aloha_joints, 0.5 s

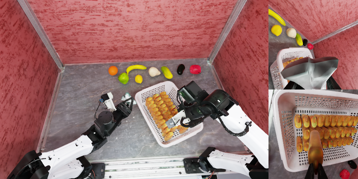R joints 36 67 76 -83 0 -79, 175 -177 224, 23 17 -96, 87 41 28, 5. L joints -46 63 24 34 -12 -63, 276 62 224, 82 -57 -9, -21 -44 87, 41. Camera -107 44 890, 56 -1 -83, -5 -100 -2
[-0.808, 1.095, 0.420, 0.590, -0.206, -1.099, 0.45, 0.636, 1.167, 1.334, -1.451, -0.003, -1.383, 0.06]

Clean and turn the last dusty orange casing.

[-0.808, 1.095, 0.420, 0.590, -0.206, -1.099, 0.33, 0.715, 1.328, 1.422, -1.168, 0.000, -1.470, 0.00]
